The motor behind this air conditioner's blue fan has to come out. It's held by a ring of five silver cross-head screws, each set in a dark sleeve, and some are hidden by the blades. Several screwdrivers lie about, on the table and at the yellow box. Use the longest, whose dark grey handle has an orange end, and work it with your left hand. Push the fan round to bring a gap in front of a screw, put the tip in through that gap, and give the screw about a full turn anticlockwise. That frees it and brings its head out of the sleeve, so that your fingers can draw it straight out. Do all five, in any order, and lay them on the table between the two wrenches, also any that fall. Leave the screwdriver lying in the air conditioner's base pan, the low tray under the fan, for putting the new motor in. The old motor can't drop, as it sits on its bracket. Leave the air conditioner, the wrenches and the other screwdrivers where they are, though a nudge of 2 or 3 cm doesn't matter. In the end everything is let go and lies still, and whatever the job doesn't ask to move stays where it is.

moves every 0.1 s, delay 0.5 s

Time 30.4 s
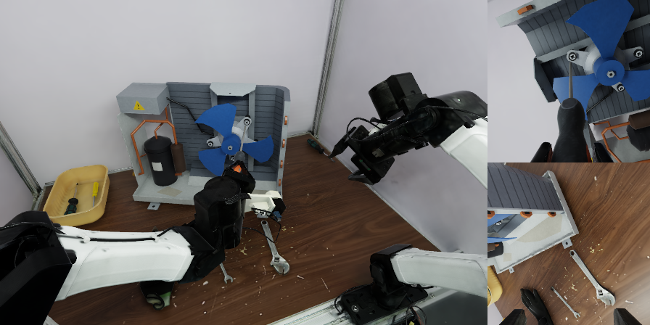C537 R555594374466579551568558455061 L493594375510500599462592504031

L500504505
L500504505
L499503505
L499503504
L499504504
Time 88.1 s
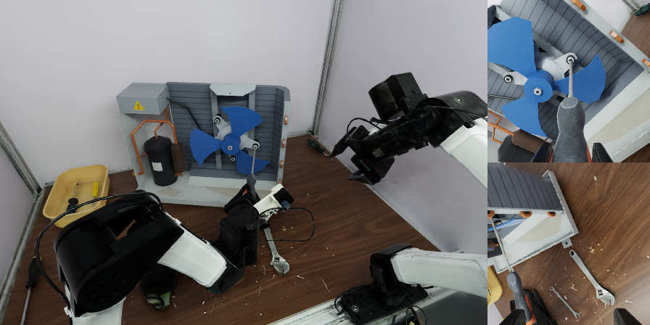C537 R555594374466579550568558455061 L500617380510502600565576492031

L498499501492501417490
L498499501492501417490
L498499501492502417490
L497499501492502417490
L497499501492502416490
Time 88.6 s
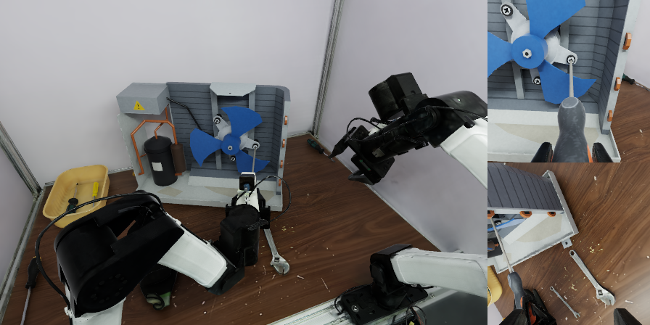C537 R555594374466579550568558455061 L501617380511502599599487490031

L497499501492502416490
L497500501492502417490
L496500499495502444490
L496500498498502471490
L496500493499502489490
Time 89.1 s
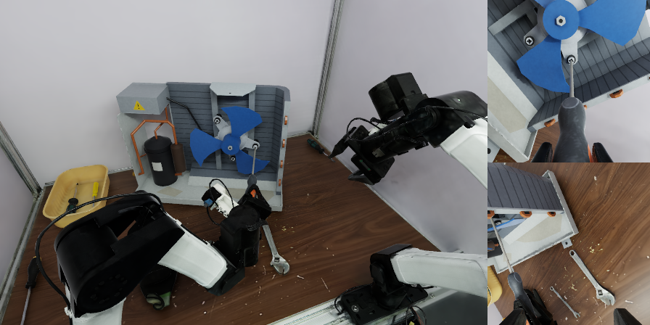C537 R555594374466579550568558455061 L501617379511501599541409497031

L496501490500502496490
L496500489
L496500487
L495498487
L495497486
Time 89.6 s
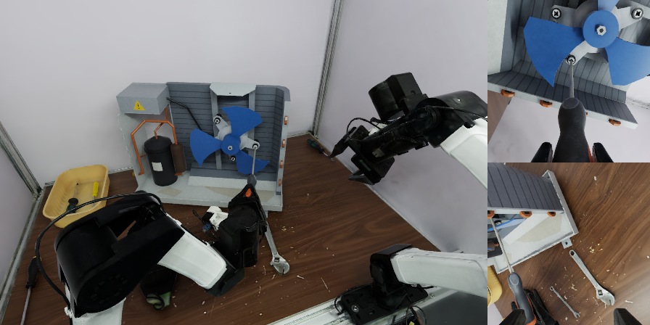C537 R555594374466579550568558455061 L501617379512500599469405504031

L496494486
L496492486
L495493488
L494494490
L493494491
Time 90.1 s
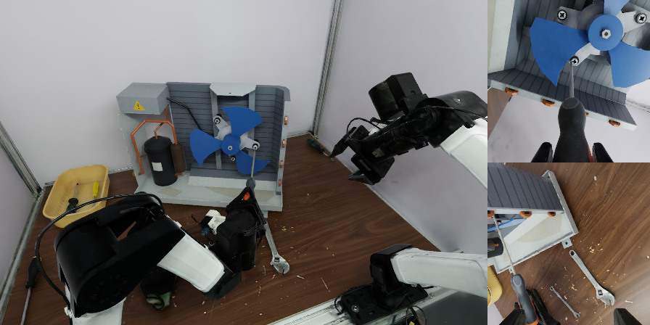C537 R555594374466579550568558455061 L500619378513501599467406505031

L493493492
L494493492
L494493492
L494493492
L495493494
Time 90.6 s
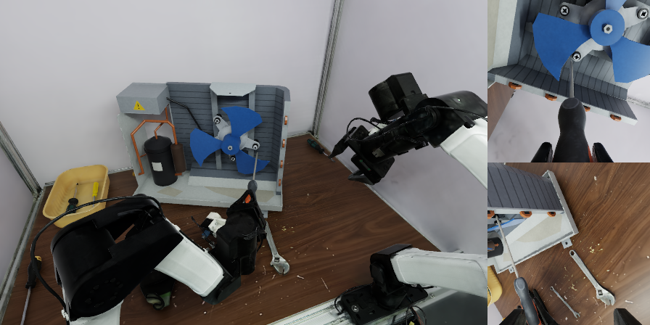C537 R555594374466579550568558455061 L501619376514501599467406506031

L497495497
hold
L499503500
L500503500
L501502500
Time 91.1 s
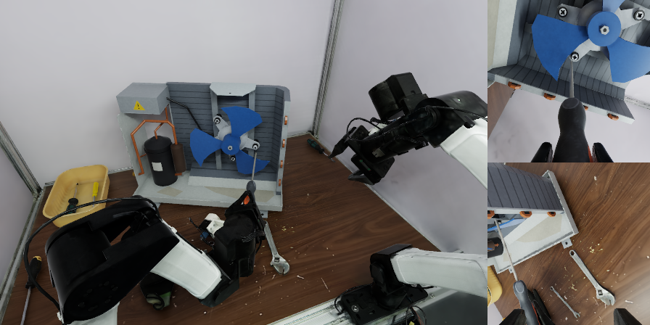C537 R555594374466579550568558455061 L500618374514501599467406505031

hold
hold
hold
hold
hold
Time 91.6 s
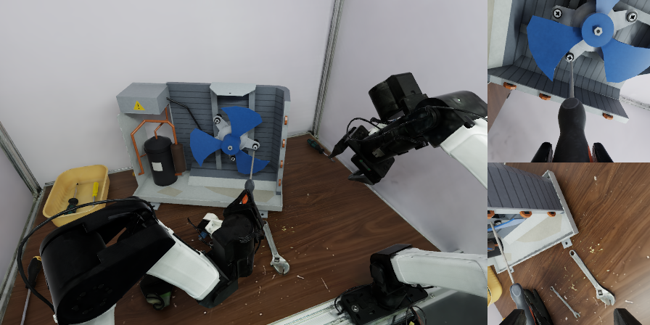C537 R555594374466579550568558455061 L499616374513500599467406504031

hold
L500502501502500523490
L500502501505499546490
L500501501506499564490
L500502502507499573490
L501502502508499578490
L501501502508499581490
L501501503508499582490
L501501503508499583490
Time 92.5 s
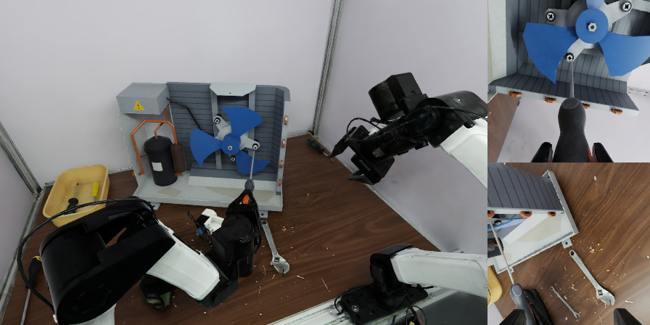C537 R555594374466579550568558455061 L499617374513500599489401501031

L501501504507499583490
L501501504508498584490
L502500504508498583490
L502498505508498583490
L503498505508499582490
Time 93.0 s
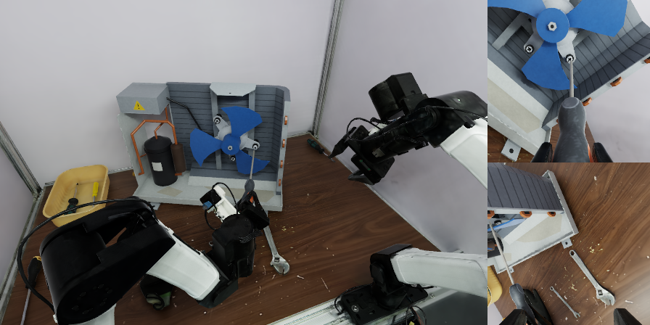C537 R555594374466579550568558455061 L499617374513500599572432491031

L503499505508499582490
L502501505508499583490
L502501505508499583490
L503501505506499559490
L503501506504499536490
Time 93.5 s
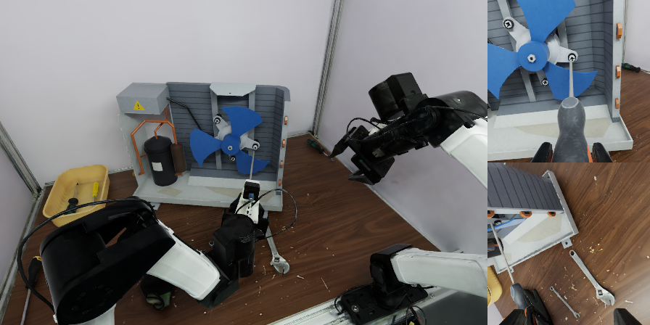C537 R555594374466579550568558455061 L499617374511501599596525489031

L503501506502499517490
L502499506501499507490
L502498506
L502498506
L502499505
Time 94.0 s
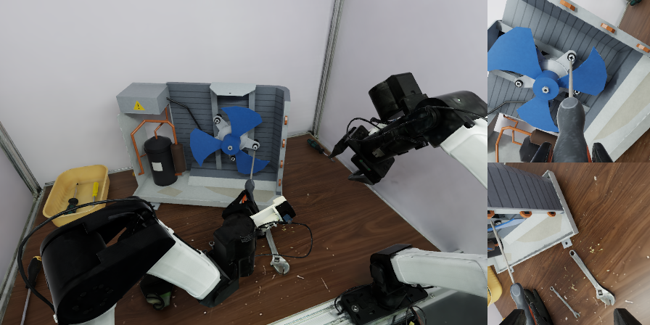C537 R555594374466579550568558455061 L499617374511501599539592495031

L501501503
hold
hold
hold
hold
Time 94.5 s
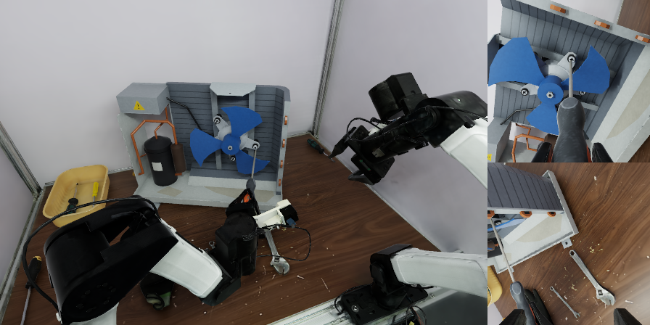C537 R555594374466579550568558455061 L500616375511501599529596496031

L500501502499499500490
L500501502
L499501503
L499501502
L499501503
L499501503
L499500503
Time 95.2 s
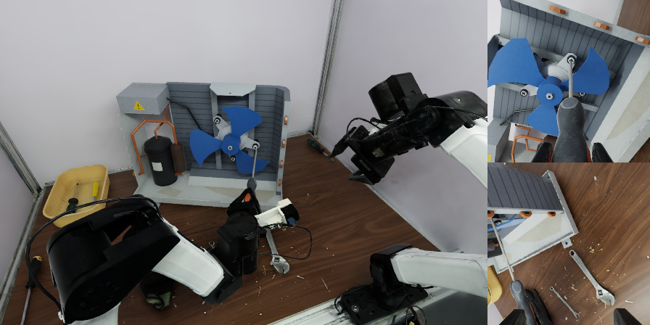C537 R555594374466579550568558455061 L500616375510501599529596496031

L499500502
L500500502
L500500502
L501499502
L500499502
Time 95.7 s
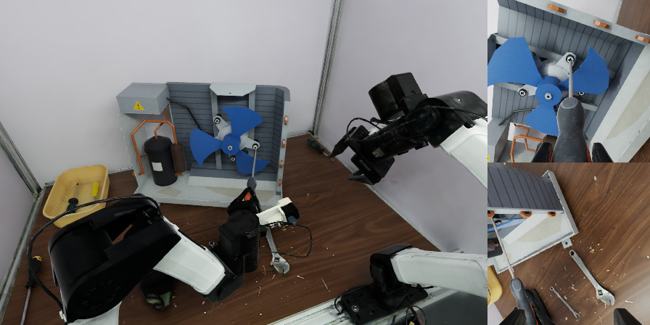C537 R555594374466579550568558455061 L500617376510502600529596496031

L500499502
hold
hold
L502500501
L502499501
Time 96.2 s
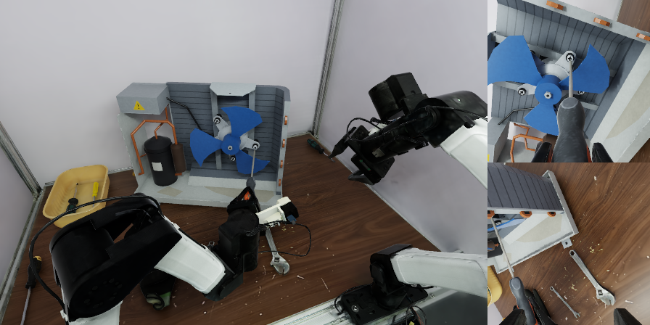C537 R555594374466579550568558455061 L500617377509502600529596496031

L502499501
hold
hold
hold
hold
L500500501
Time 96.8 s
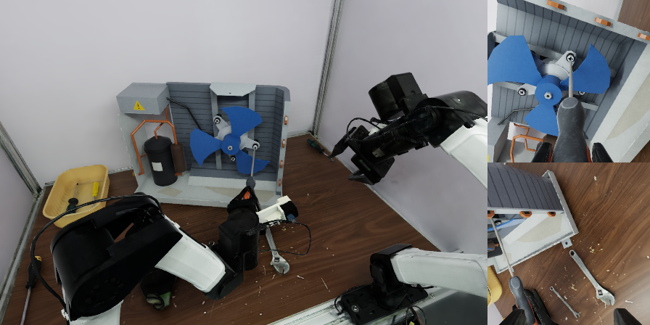C537 R555594374466579550568558455061 L500617378509502600529596496031

hold
hold
hold
hold
hold
L500501501
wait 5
L500499501
hold
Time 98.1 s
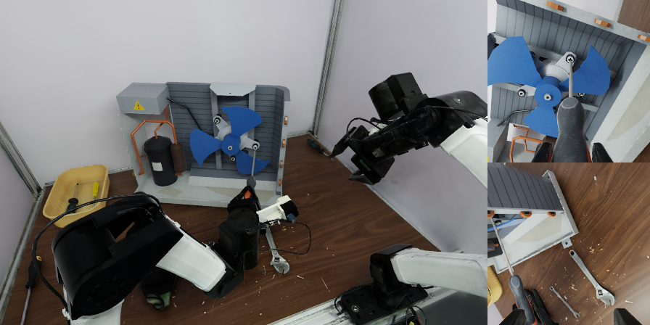C537 R555594374466579550568558455061 L500617378509502600529596496031

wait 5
L500500501
hold
hold
L500500502
L500500502
L501500503
L500501502
hold
hold
hold
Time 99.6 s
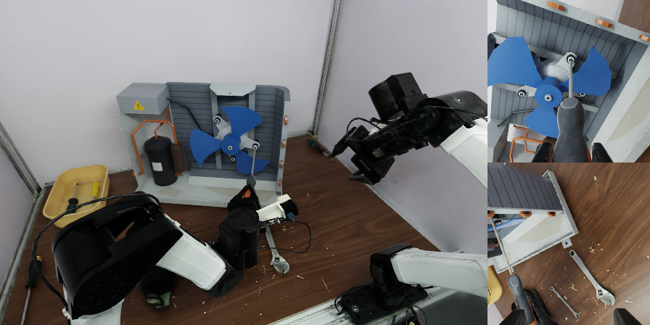C537 R555594374466579550568558455061 L500616379509502600529596496030

hold
L500500501498500477490
L500500501496500453490
L500500501494500435490
L501501501493500425490
L500500501492500420490
L500500501492500418490
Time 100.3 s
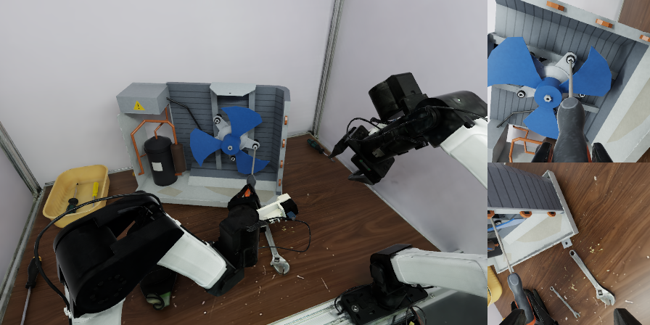C537 R555594374466579550568558455061 L500616379509502600531595496030

L500500501491500417490
L499500501491501417490
L499500501491501417490
L499499501491501417490
L498500501492502417490
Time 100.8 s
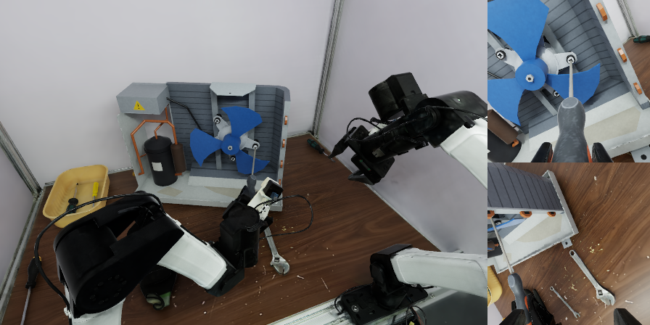C537 R555594374466579550568558455061 L500617379510502599588546490030

L498500501492502417490
L498499501492502417490
L498500501492502417490
L497500500492502418490
L498500498492502417490
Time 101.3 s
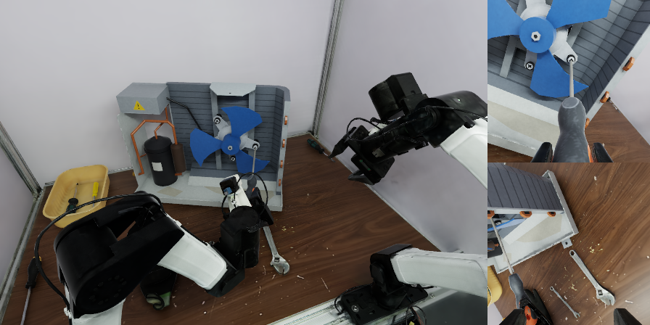C537 R555594374466579550568558455061 L501617379511502599585449492030

L498500496495502444490
L498501494498501471490
L498501490500501489490
L497501487500501496490
L497501487
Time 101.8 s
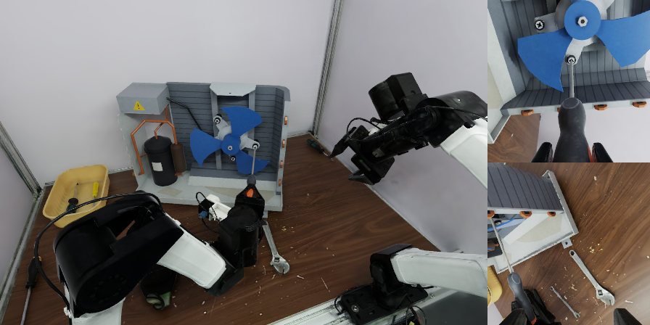C537 R555594374466579550568558455061 L501617379512501599502400501030

L496499486
L496498485
L496496485
L496492486
L495489487
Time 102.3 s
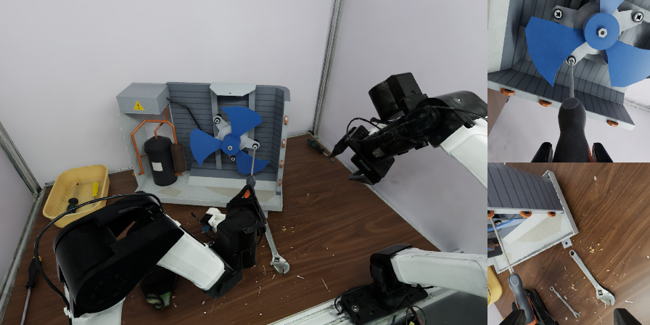C537 R555594374466579550568558455061 L500617379512500599467406504030

L494489488503499499490
L494490489503499499490
L494491491
L494491492
L495491492
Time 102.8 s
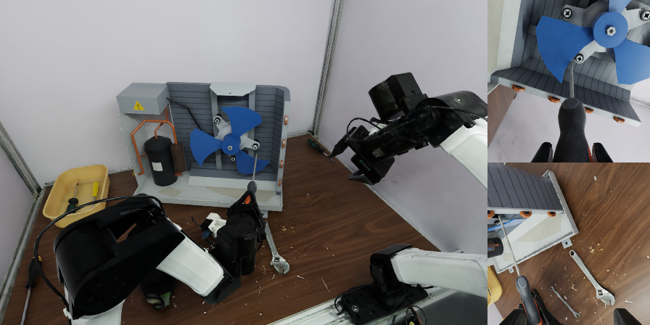C537 R555594374466579550568558455061 L501620376514502599468405507030

L495491492
L496492494
L497494497
L498498498
hold
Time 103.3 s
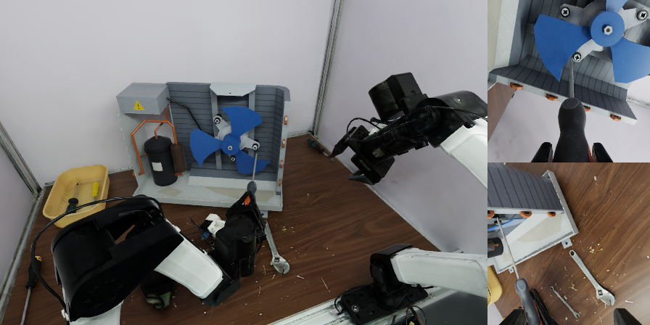C537 R555594374466579550568558455061 L501619375514501599467406506030

L500502499
hold
hold
hold
L501501500501500521490
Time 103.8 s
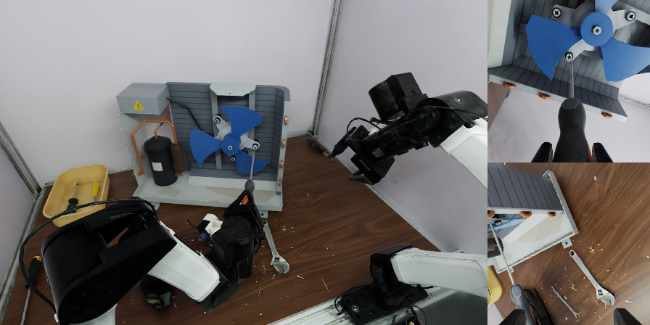C537 R555594374466579550568558455061 L499617373513499599467406503030

L501501500504500542490
L501501500505500559490
L501503501506499568490
L501503501506499573490
L501504501506499575490
L501504501506499576490
L501502501507499576490
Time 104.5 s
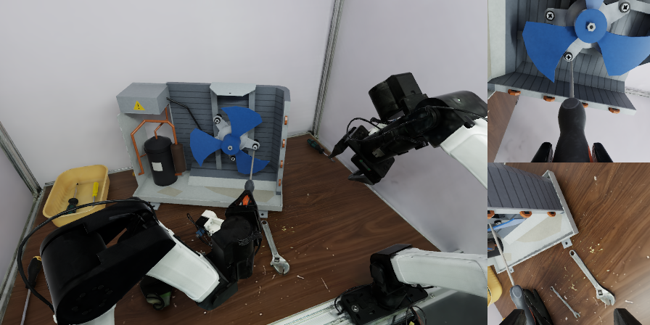C537 R555594374466579550568558455061 L499616373513499599487401501030

L501502501507499577490
L501501501507499577490
L501501502507499577490
L501501502507499577490
L501501502507499577490
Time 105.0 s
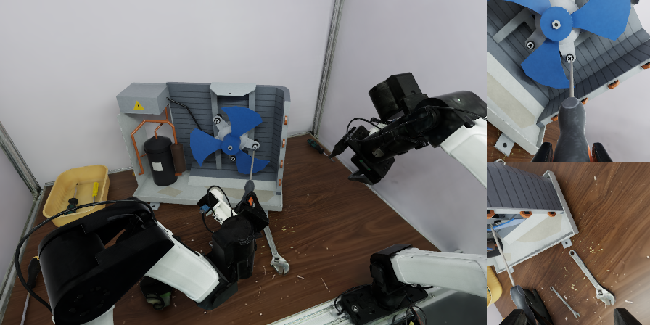C537 R555594374466579550568558455061 L499617373513500599566425492030

L502500502507499576490
L502500502507499576490
L502500502507499576490
L500510506504499562490
L497519510501499547490
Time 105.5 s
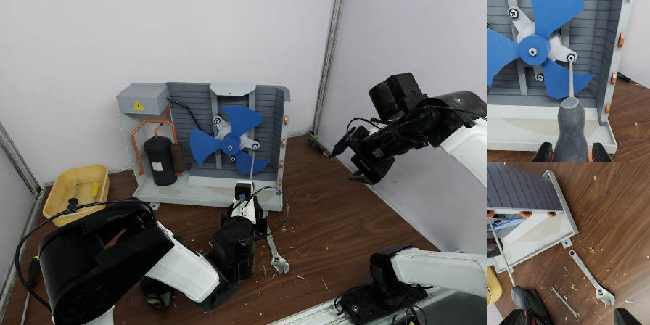C537 R555594374466579550568558455061 L499617373512501599599498488030

L491526511500499537490
L486532511499499533490
L480530509500499530490
L479526506500500526490
L479525506500499523490
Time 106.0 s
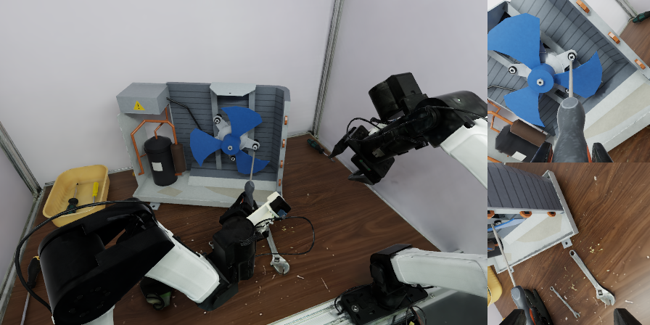C537 R555594374466579550568558455061 L499617372511501599559580493030

L483521505499499517490
L484519505499498514490
L484518505499498512490
L484517505499497511490
L484517505498497510490
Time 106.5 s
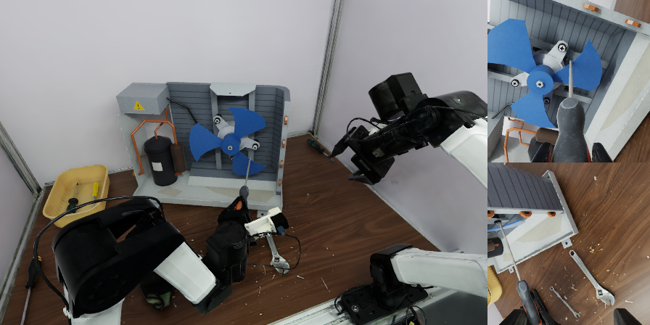C537 R555594374466579550568558455061 L495623374511502599526596495030

L483516505498497510490
L482516505498497510490
L484515505498497508490
L487514504498496506490
L489513504498496503490
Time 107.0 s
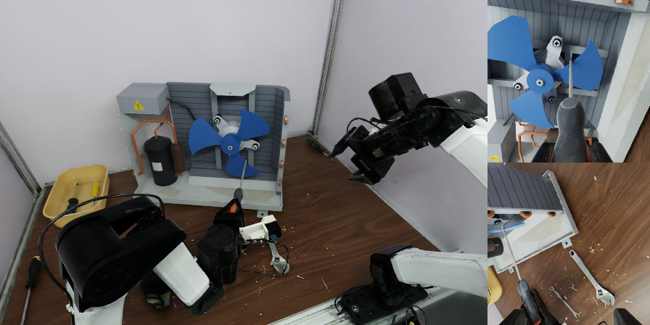C537 R555594374466579550568558455061 L491625375512502599510599497030

L491513504498496502490
L491512504498496501490
L491512504498496501490
L491511503498497501490
L493509502498497501490
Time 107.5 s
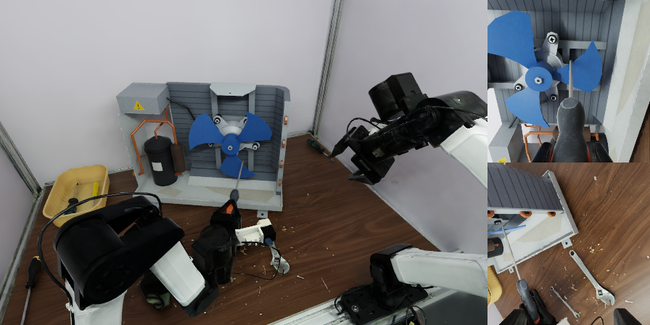C537 R555594374466579550568558455061 L488626375513502599502600498030

L495507501
L497505500
L498503500
L499502500
hold
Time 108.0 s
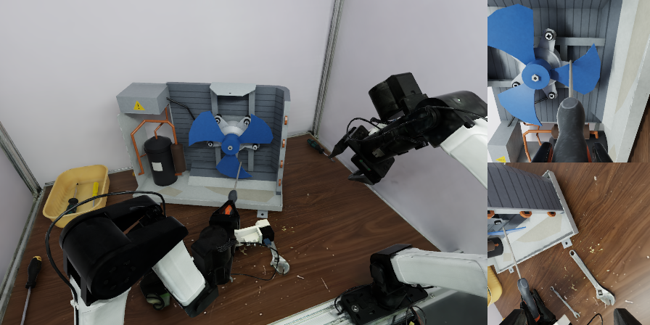C537 R555594374466579550568558455061 L487628376511503599500600497030

hold
hold
L491502500500501508490
L480502501501501517490
L474500502502502524490
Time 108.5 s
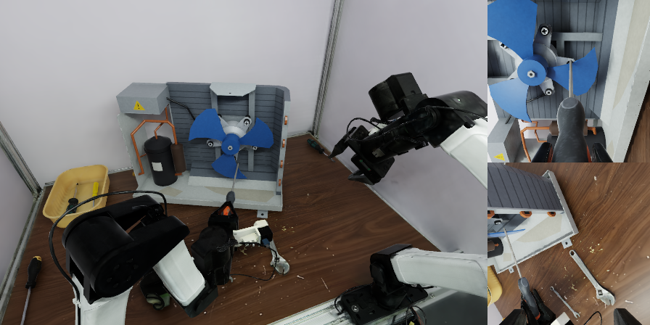C537 R555594374466579550568558455061 L486629376509503600500600497030

L473493503503502527490
L481486502505503528490
L488479502507504528490
L503480500506505521490
L514481499505505513490
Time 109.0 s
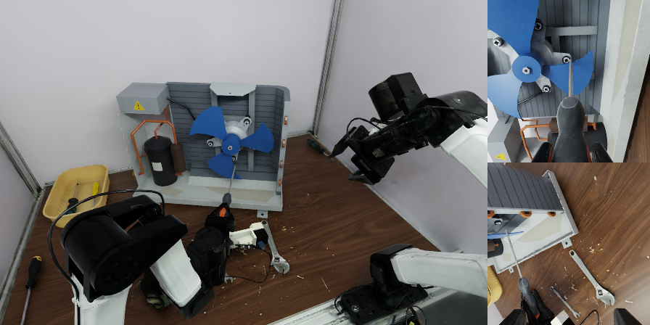C537 R555594374466579550568558455061 L482631376508506600492600495030

L521482499505504506490
L523482500505504503490
L521481501506504500490
L520480503506504499490
L520482503505504498490
